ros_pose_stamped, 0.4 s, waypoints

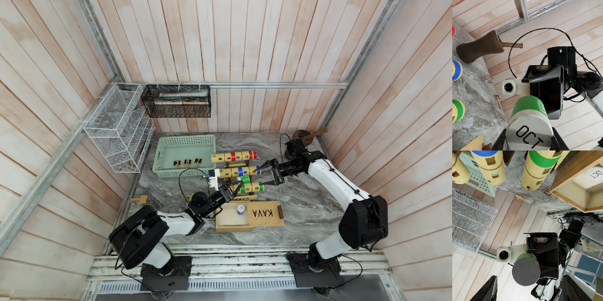R 288 -88 231, -2 89 -46, -88 -24 -41, 58. L 258 1 228, 54 -83 13, -40 -11 91, 34. Camera -118 62 904, 63 -1 -77, -2 -100 0
right_pose: {position: {x: 0.2879, y: -0.0876, z: 0.2314}, orientation: {x: -0.736, y: 0.434, z: 0.276, w: 0.440}}
right_gripper: {position: 0.0577}
left_pose: {position: {x: 0.2585, y: 0.0005, z: 0.2280}, orientation: {x: 0.656, y: 0.055, z: 0.356, w: 0.663}}
left_gripper: {position: 0.0341}

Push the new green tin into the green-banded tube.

right_pose: {position: {x: 0.2752, y: -0.0329, z: 0.2337}, orientation: {x: -0.734, y: 0.424, z: 0.287, w: 0.447}}
right_gripper: {position: 0.0583}
left_pose: {position: {x: 0.2587, y: 0.0003, z: 0.2257}, orientation: {x: 0.660, y: 0.055, z: 0.355, w: 0.660}}
left_gripper: {position: 0.0230}
